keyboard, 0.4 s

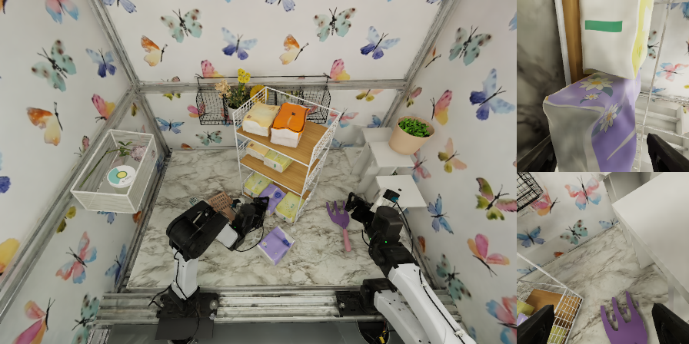R 373 682 418, 10 32 94, 88 41 -24, 89. L 21 829 484, 51 38 77, 21 -92 32, 75. Camera 878, -1 77 63, 100 1 0

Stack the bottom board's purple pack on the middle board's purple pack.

L> r6 s1 x22
